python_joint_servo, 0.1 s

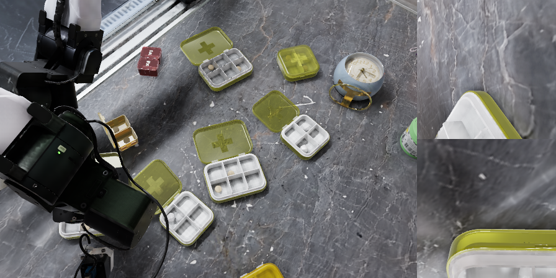R joints 16 101 57 -51 -9 57, 253 -204 26, -13 12 -98, -66 -75 -1, 15. L joints -76 134 84 9 -28 37, 207 -241 26, 61 -54 -58, -71 -5 -70, 0. Camera 484 -221 569, -31 34 -89, 74 67 0
right.servo_j([0.281, 1.766, 1.000, -0.891, -0.157, 0.989])
right.gripper.move(0.015)
left.servo_j([-1.335, 2.346, 1.473, 0.149, -0.487, 0.644])
left.gripper.move(0.000)

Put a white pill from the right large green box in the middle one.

right.servo_j([0.282, 1.789, 0.994, -0.872, -0.173, 0.988])
right.gripper.move(0.016)
left.servo_j([-1.334, 2.350, 1.480, 0.122, -0.482, 0.645])
